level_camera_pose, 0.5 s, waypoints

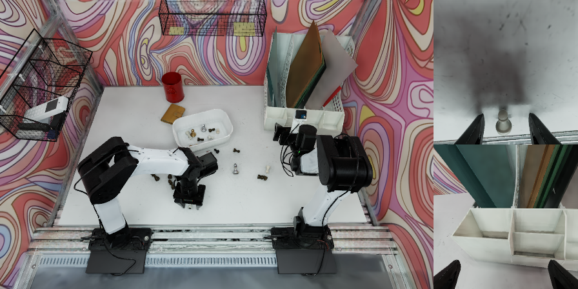R 277 782 610, -6 32 94, 99 11 3, 90. L -102 864 312, -2 97 -24, 99 -1 -14, 49. Camera 879, -1 83 56, 100 1 0
R569696402494532594599511503090 L474716328498597476599499486049

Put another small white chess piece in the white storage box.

L473716328496597476599501486050
